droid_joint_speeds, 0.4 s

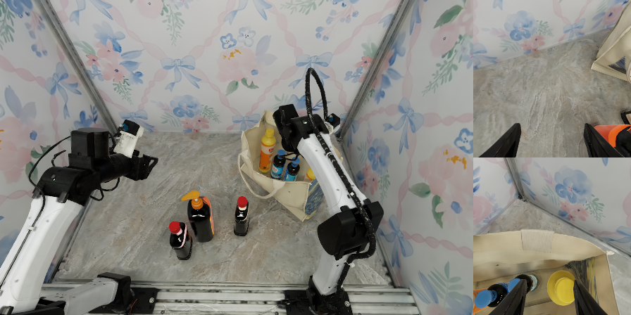R joints 18 103 114 -84 48 68, 385 -313 293, 40 -65 -65, -84 -54 1, 46. L joints -8 66 80 -50 10 8, 323 226 326, 75 -29 -59, -37 -93 -2, 65. Camera -112 -52 856, 64 1 -77, 1 -100 0

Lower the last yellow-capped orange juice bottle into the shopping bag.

[0.11, -0.07, 0.37, -0.17, -0.03, -0.37, 0.43, 0.00, 0.00, 0.00, 0.00, 0.00, 0.00, 0.30]
